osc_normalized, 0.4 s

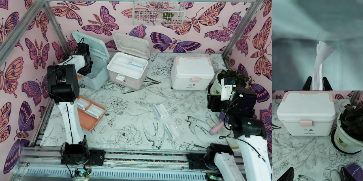R 242 -312 211, 82 0 -57, 1 -100 0, 69. L 518 397 62, 44 30 -84, 86 -41 30, 14. Camera -161 37 842, 56 3 -83, 4 -100 -1

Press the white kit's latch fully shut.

[0.000, 0.000, 0.000, 0.000, 0.000, 0.000, -0.44, -0.030, -0.038, 0.068, -0.101, -0.006, -0.041, 0.37]
